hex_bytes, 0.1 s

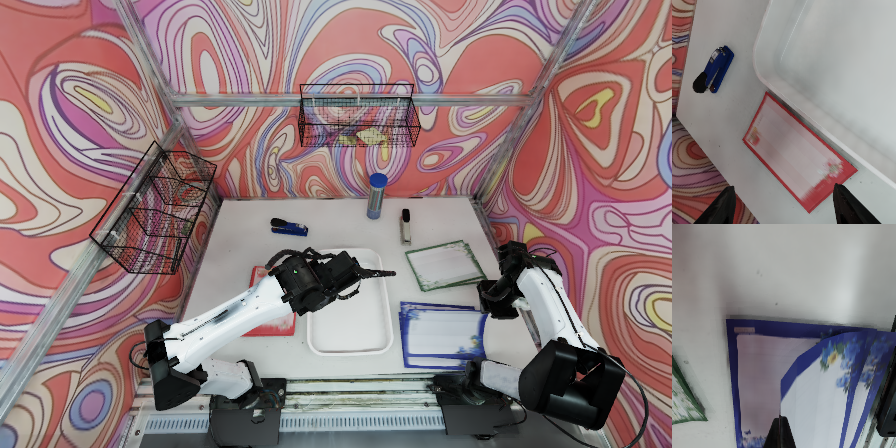R 419 763 306, -1 100 0, 0 0 -100, 1. L -60 642 337, -9 81 58, 47 55 -69, 60. Camera 882, 0 77 64, 100 0 0

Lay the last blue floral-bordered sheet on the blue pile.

8077B985180B801803FFF800800800800800800573
